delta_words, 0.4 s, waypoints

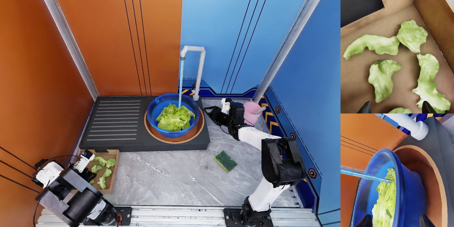R 209 692 598, -57 37 74, 58 82 4, 51. L -390 792 296, 26 86 44, 88 -3 -47, 54. Camera 860, 0 76 65, 100 0 0

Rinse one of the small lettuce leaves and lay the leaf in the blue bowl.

R right 0 tipaway 0 open 1 L left 8 down 30 away 24 tipaway 1 ccw 2 tipleft 2 open 1
